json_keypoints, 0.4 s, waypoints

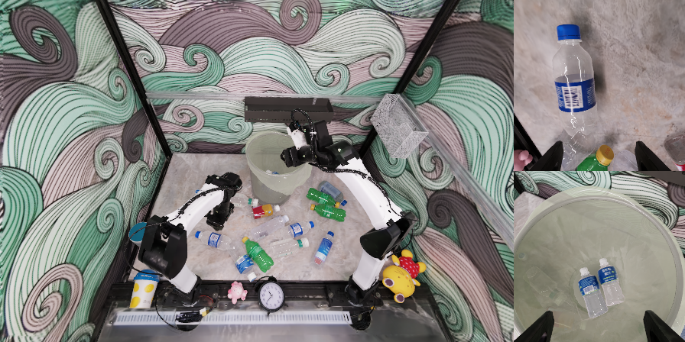R 425 -64 344, 66 35 -66, 47 -88 0, 75. L 241 212 131, -1 14 -99, 93 -36 -6, 62. Camera -142 84 913, 64 -2 -77, 0 -100 2
{"right": {"points": [345.2, -105.6, 423.6, 402.5, -21.4, 344.1, 447.0, -105.9, 344.1]}, "left": {"points": [242.6, 194.8, 249.6, 279.7, 196.9, 128.4, 203.2, 226.5, 133.3]}}

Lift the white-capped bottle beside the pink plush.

{"right": {"points": [337.3, -108.3, 438.0, 398.2, -18.5, 367.9, 445.8, -101.8, 368.0]}, "left": {"points": [121.0, 115.3, 256.5, 169.6, 103.3, 139.1, 110.3, 166.7, 140.1]}}
